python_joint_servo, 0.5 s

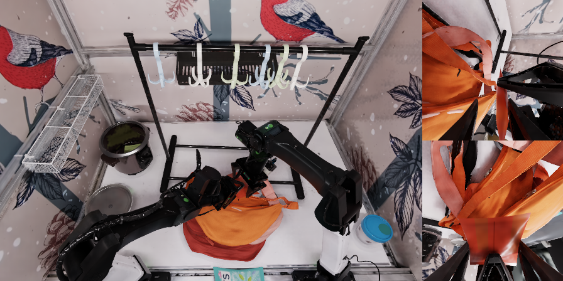R joints 36 112 109 -87 -21 96, 264 -42 177, -20 31 -93, -87 -49 3, 72. L joints -48 80 46 3 11 -84, 255 -27 166, 43 -75 -51, 26 -43 86, 45. Camera -131 62 882, 65 0 -76, -1 -100 -1
right.servo_j([0.625, 1.947, 1.903, -1.526, -0.369, 1.673])
right.gripper.move(0.072)
left.servo_j([-0.829, 1.396, 0.797, 0.057, 0.192, -1.473])
left.gripper.move(0.045)

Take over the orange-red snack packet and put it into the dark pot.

right.gripper.move(0.069)
left.servo_j([-0.831, 1.417, 0.822, 0.077, 0.200, -1.473])
left.gripper.move(0.044)
